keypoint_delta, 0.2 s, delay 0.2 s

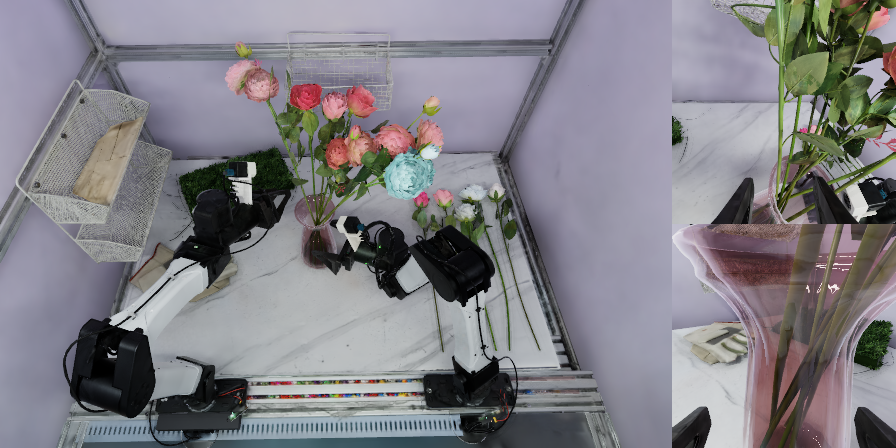R -36 872 546, -92 3 39, 39 3 92, 94. L -135 715 566, 62 19 76, 74 -46 -49, 40. Camera 994, -1 83 56, 100 1 0

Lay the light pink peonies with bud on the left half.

R484498511498486503508481509 L500500500497502502503498498
